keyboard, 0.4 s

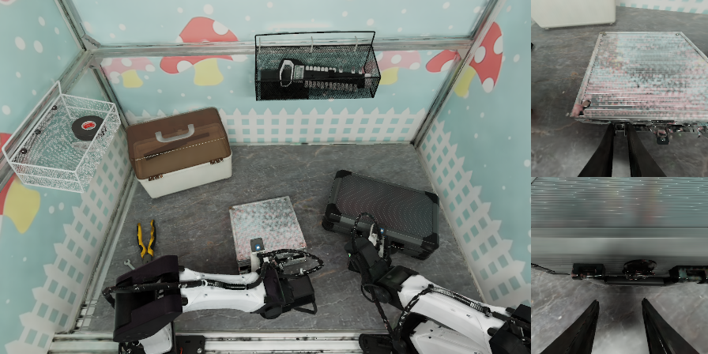R 294 833 375, 22 67 71, 95 2 -31, 51. L -27 805 321, -19 64 74, 97 2 23, 15. Camera 883, -1 78 62, 100 1 0

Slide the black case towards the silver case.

R> a24 r9 w21 k1 q2 j1 z9 L> f16 s2 i1 j1 x6
